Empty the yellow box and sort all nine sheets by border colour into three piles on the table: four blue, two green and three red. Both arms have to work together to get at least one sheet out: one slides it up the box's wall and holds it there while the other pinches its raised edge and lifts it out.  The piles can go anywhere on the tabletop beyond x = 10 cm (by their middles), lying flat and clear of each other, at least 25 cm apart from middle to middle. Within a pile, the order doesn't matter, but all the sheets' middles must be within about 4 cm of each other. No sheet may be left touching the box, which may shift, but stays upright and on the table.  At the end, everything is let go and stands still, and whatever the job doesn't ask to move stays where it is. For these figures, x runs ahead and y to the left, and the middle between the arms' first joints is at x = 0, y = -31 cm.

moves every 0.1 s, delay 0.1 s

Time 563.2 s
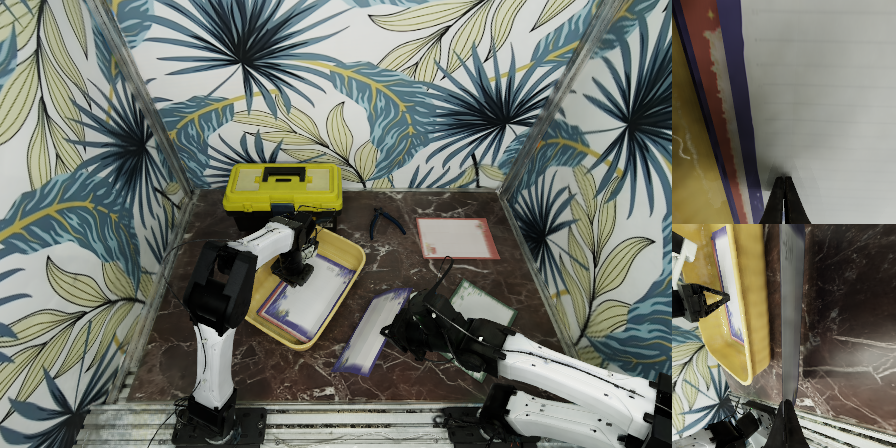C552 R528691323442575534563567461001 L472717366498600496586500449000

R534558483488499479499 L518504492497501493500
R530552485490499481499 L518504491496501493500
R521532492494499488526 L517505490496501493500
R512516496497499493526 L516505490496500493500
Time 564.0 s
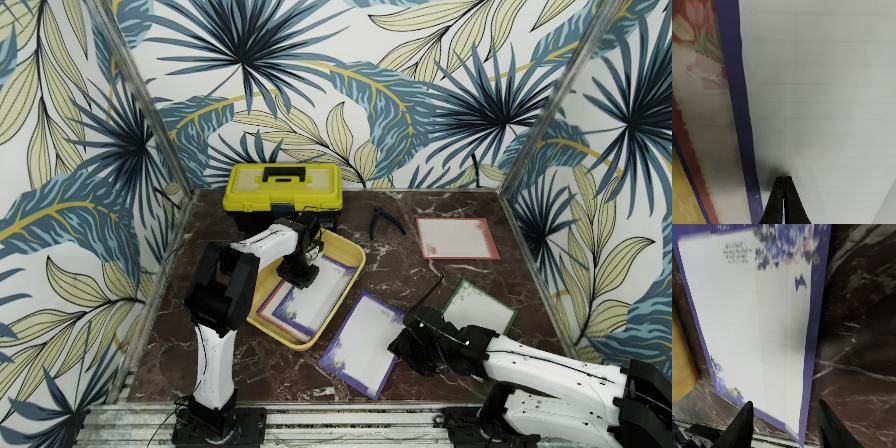C552 R538709317459588523575547454046 L477717365504600496586494450000

R501461503 L515507487494501494500
R495448508 L516507486494501494500
R484455519499500496500 L516507486494501494500
R477469526497500494500 L516507485494501494500
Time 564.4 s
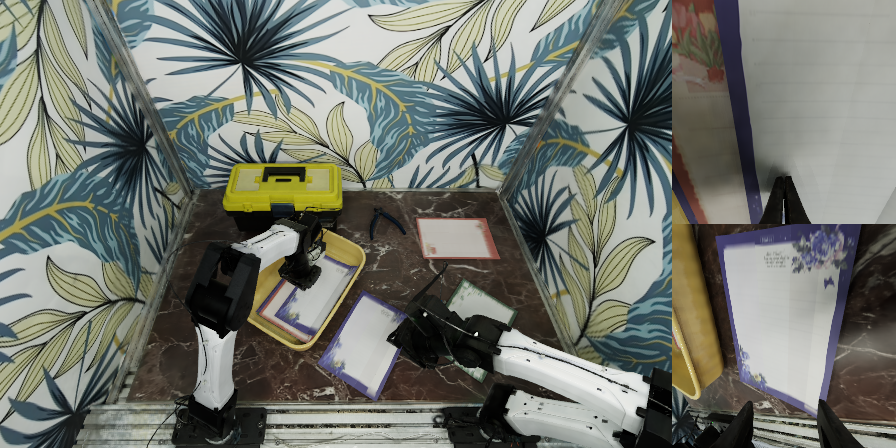C552 R535695320456586525574550455046 L480717364507600494586491450000

R469486535496500493500 L515507486494501494500
R463492542497500494500 L514507486494501495500
R458489547498499497500 L514507486494501495500
R454485550 L513507487494501495500
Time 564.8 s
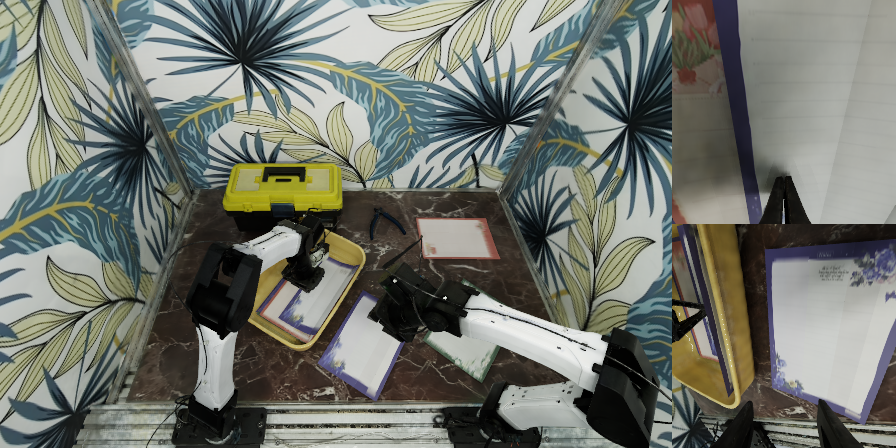C552 R523689332461589523576546453046 L483717362511599493585487450000

R459494544 L513507487494501495500
R465506535 L512507487494500496500
R477522521498499497500 L512507487494501496500
R482530515498499498500 L512507488495501496500
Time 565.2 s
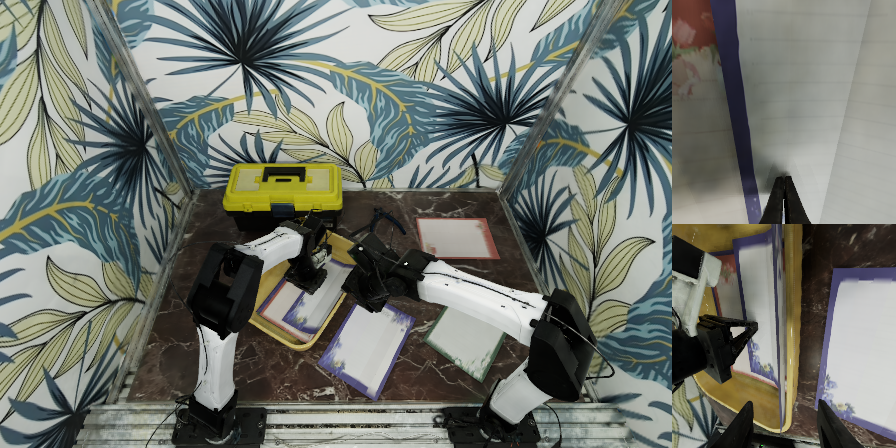C552 R509687346461589524575546453046 L485716360515598490585483450000

R487530511 L510507489495501496500
R488527510 L509507489495500497500
R493519506 L507507491496501498500
R497514503 L505507492496501499500
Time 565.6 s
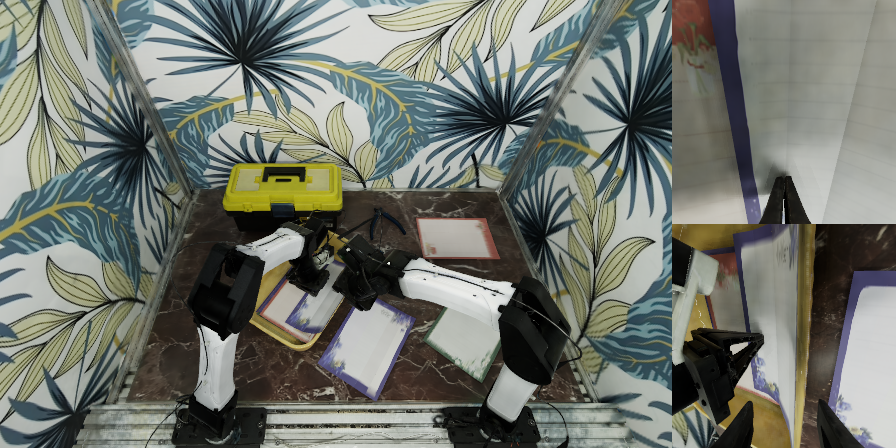C552 R504695350461589524576546453046 L488716359518598488584479450000

R500510501 L503507493497501500500
R502510501 L502507494497501500500
R503510500497500498500 L502507494
R503511499497499497500 L502507494
